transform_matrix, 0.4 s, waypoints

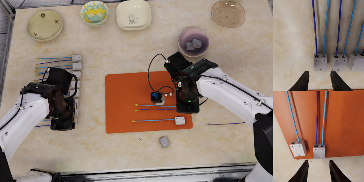R 272 -120 50, 0 -1 -100, 100 -2 0, 40. L 218 272 44, 0 0 -100, 100 3 0, 36. Camera 6 12 853, 37 4 -93, 1 -100 -4
right matrix: 0.022 1.000 -0.001 0.272 1.000 -0.022 -0.012 -0.120 -0.012 -0.001 -1.000 0.050; gripper: 0.040
left matrix: -0.035 0.999 -0.001 0.218 0.999 0.035 -0.002 0.272 -0.002 -0.001 -1.000 0.044; gripper: 0.036

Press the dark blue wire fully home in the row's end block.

right gripper: 0.041
left matrix: -0.027 1.000 -0.013 0.218 1.000 0.027 -0.001 0.274 -0.001 -0.013 -1.000 0.014
